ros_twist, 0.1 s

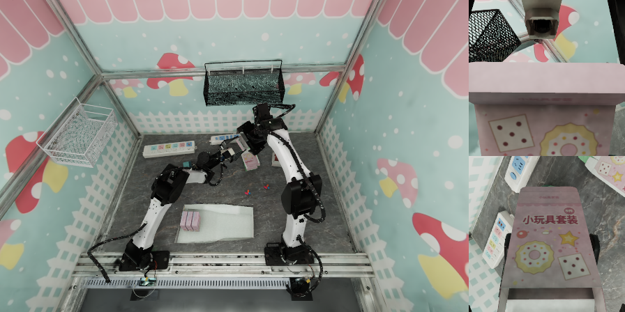R 432 -141 253, 43 43 -79, -60 -52 -61, 92. L 468 -120 194, 36 -86 37, -60 -51 -62, 65. Camera -152 -93 922, 60 0 -80, -3 -100 -2

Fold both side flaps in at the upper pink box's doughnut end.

right_twist: {linear: {x: 0.000, y: 0.000, z: 0.000}, angular: {x: 0.03, y: -0.06, z: 0.01}}
right_gripper: {position: 0.086}
left_twist: {linear: {x: 0.000, y: 0.000, z: 0.000}, angular: {x: 0.00, y: 0.00, z: 0.00}}
left_gripper: {position: 0.060}
